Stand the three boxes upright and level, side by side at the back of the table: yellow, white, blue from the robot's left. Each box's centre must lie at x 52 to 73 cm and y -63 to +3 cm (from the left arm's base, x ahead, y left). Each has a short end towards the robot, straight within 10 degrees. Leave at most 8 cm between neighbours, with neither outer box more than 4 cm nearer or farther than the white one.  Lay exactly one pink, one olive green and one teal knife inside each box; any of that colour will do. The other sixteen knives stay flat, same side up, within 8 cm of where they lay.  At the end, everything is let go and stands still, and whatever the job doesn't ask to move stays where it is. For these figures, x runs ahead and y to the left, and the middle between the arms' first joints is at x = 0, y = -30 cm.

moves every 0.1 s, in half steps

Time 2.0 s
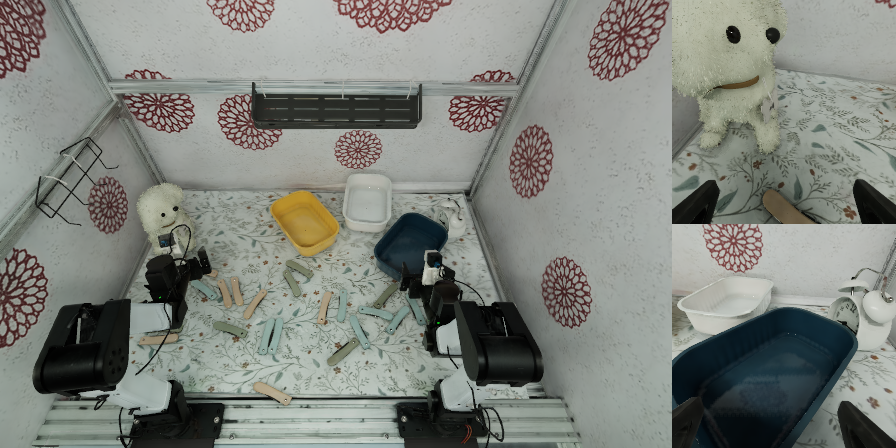C551 R561697375495520598600499505096 L393694383477534591597499524095

L523502512494496496460
L546504522487494493460
L566502533481490488460
L563502539479486488474
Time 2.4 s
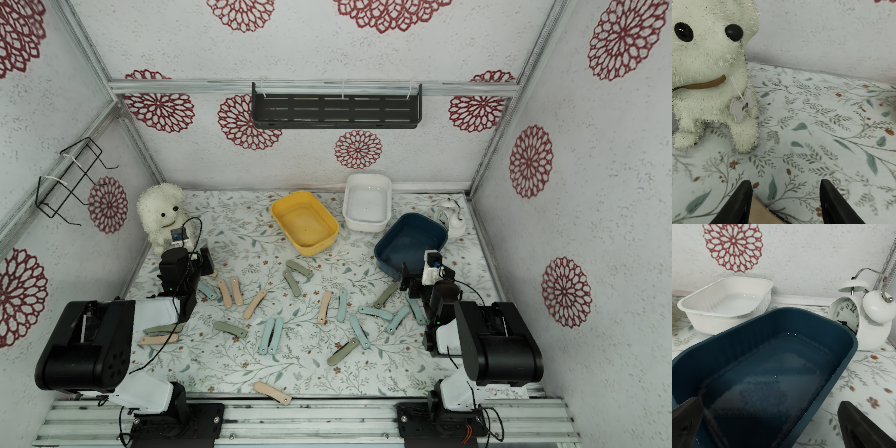C551 R561697375495520598600499505096 L402693387480538590597496523041

L555512535475480488483
L552524526471478488495
L552526522469478487500
L554524522469478487500
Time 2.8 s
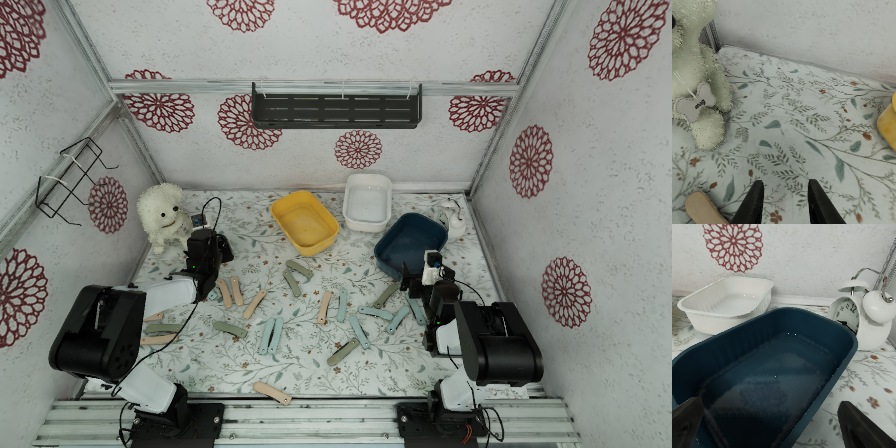C551 R561697375495520598600499505096 L414693394478548585595493529030

L554522522469478487500
L555524520469480489500
L555524518469480489500
L555524516469480491500
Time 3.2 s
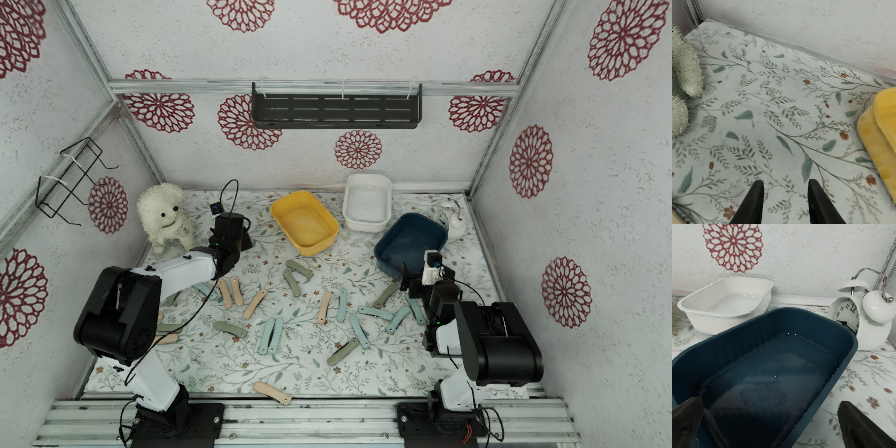C551 R561697375495520598600499505096 L426694401477560577593490536030

L557522517469480491500
L557522515469480491500
L555522512467480491500
L555522510467482491500
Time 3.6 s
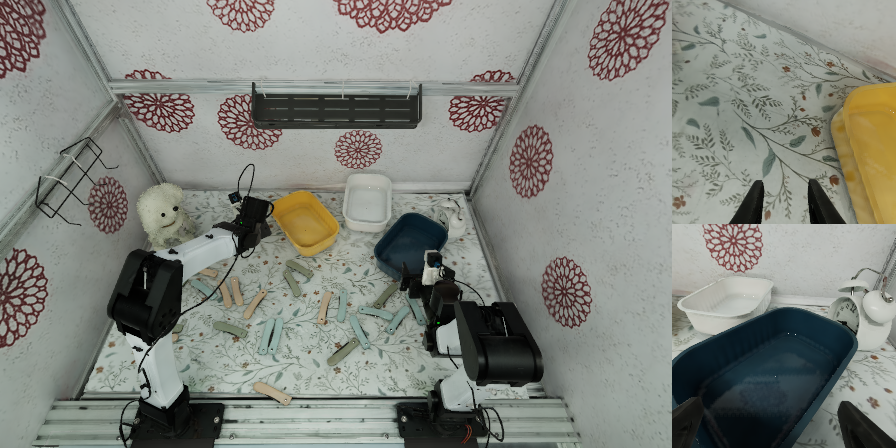C551 R561697375495520598600499505096 L438695408478569568590487542030

L555522508466482493500
L554524504466482493500
L533524493472486498500
L527524486472488500500
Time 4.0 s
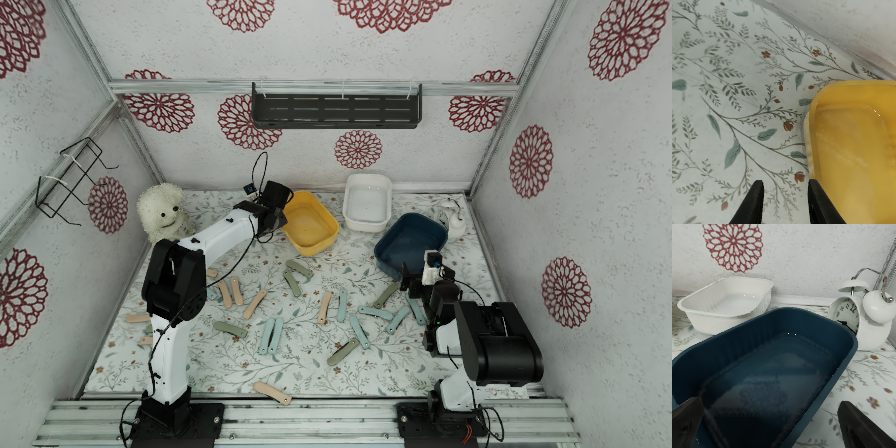C551 R561697375495520598600499505096 L447695413478577560586487549030

L525524486472490500500
L532518497476492498500
L525518490478494498500
L519520484478494500500
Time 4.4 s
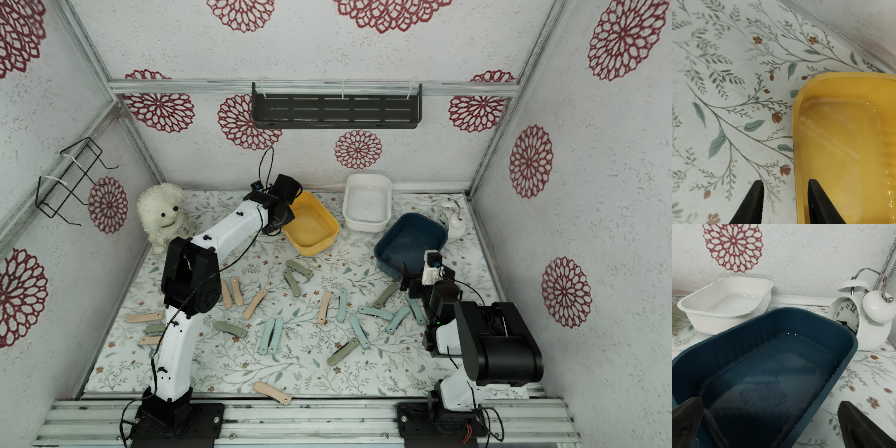C551 R561697375495520598600499505096 L453696415478581554584488553030

L513518483480494500500
L515516487482496501500
L513518485484496503500
L513518485484496503500
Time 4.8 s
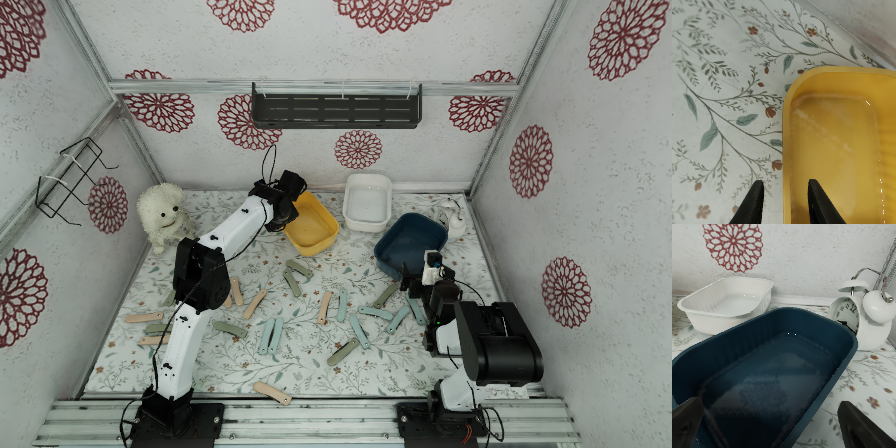C551 R561697375495520598600499505096 L455696416479584550582488555030

L513516487484496503500
L511516487484498503500
L505516482486498503500
L498518478486498505500
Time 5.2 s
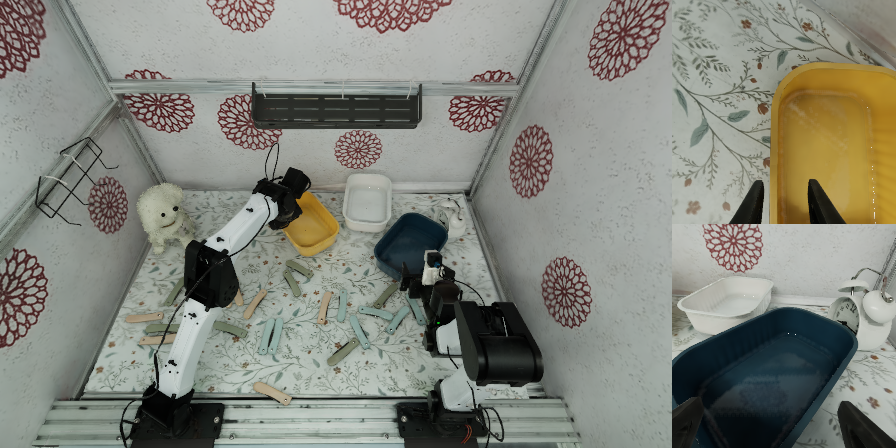C551 R561697375495520598600499505096 L458697417479585548582488557030

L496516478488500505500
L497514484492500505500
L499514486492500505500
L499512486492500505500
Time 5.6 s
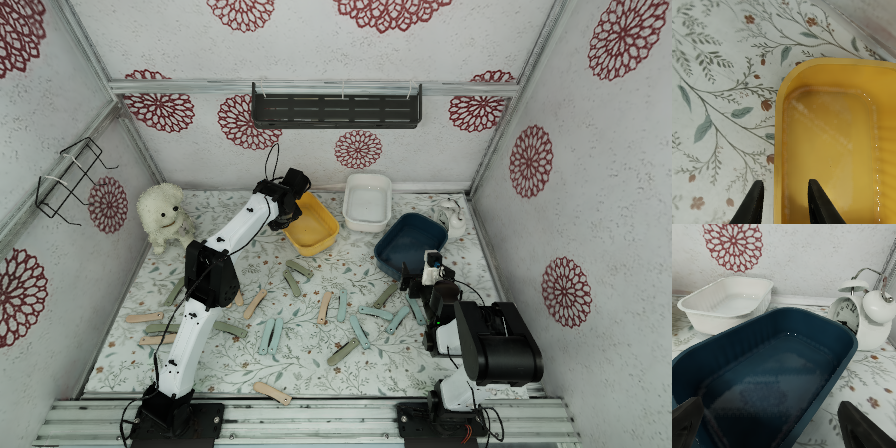C551 R561697375495520598600499505096 L457697416479586546582490557030

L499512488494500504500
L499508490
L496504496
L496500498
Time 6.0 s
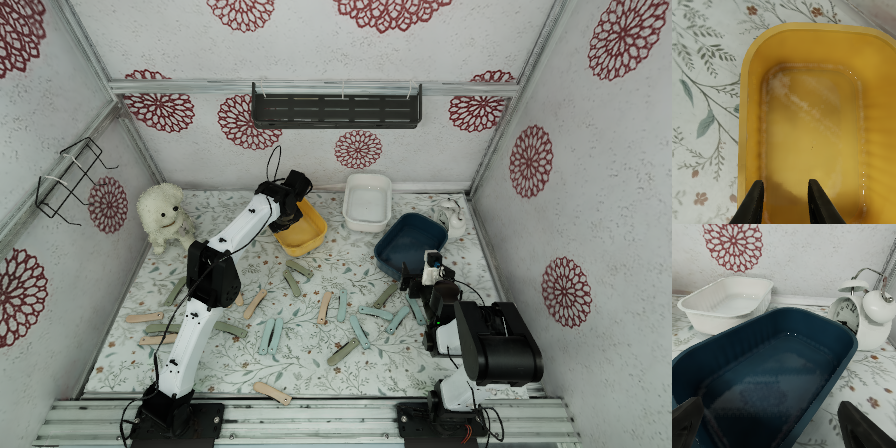C551 R561697375495520598600499505096 L458699415478587544582492557030

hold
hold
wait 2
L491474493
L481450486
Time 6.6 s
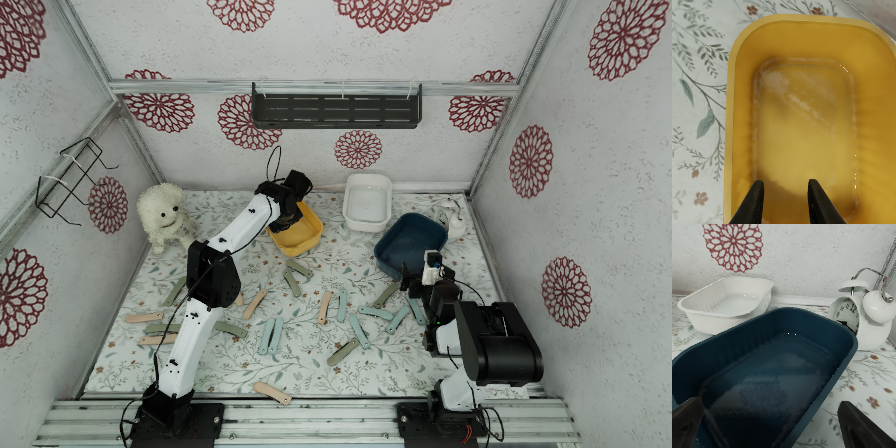C551 R561697375495520598600499505096 L457699415478587543582493557030

L470430479
L460410473
L462430475506500498500
L461460481506500496500
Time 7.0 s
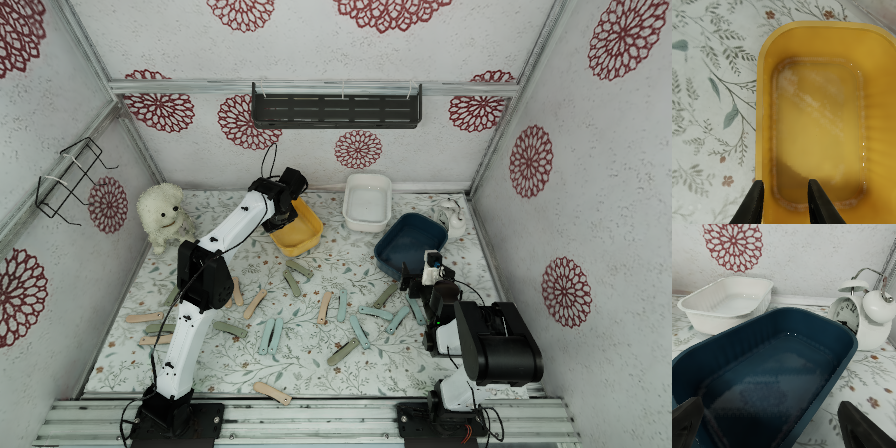C551 R561697375495520598600499505096 L454693409476588541582496557030

L469494491506500496500
L482500505508500497500
L491496513510502495500
L497484518513502493500
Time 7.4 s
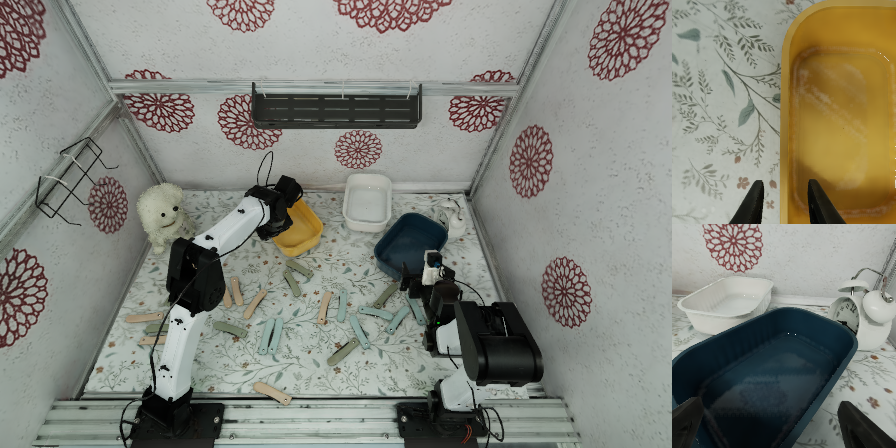C551 R561697375495520598600499505096 L450699406474589538581499558030

L495478516513502493500
L495476516513500493500
L493474513513500493500
L493476513513500493500
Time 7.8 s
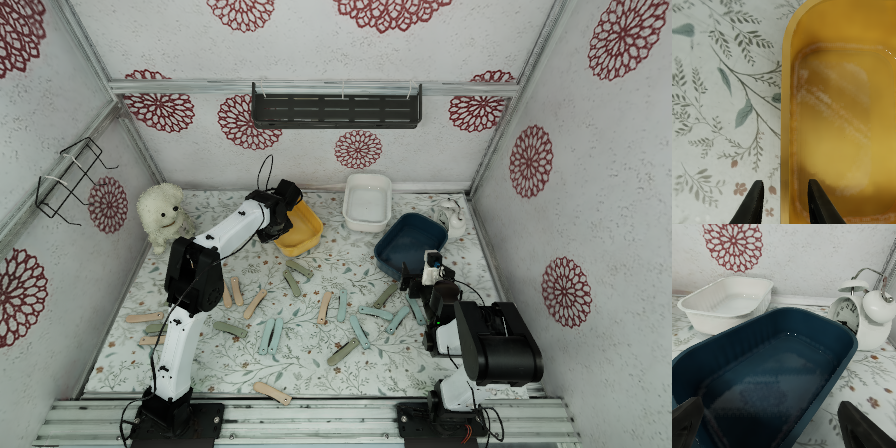C551 R561697375495520598600499505096 L450702406475589539581498558030

L493478511510500495500
L495472514510502495500
L495466516510502495500
L495464514510502495500
